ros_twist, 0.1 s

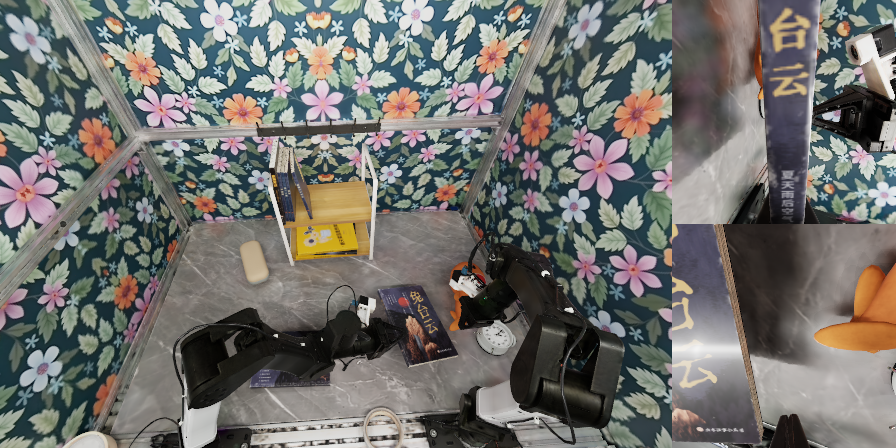R 206 -336 114, -4 31 -95, 14 -94 -31, 0. L 194 -170 111, 20 -95 -24, 3 -24 97, 12. Camera -99 0 821, 70 -3 -71, -6 -100 -2

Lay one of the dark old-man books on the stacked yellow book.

right_twist: {linear: {x: 0.000, y: 0.000, z: 0.000}, angular: {x: 0.00, y: 0.00, z: 0.00}}
right_gripper: {position: 0.000}
left_twist: {linear: {x: 0.069, y: 0.064, z: 0.009}, angular: {x: -0.03, y: -0.04, z: 0.63}}
left_gripper: {position: 0.000}
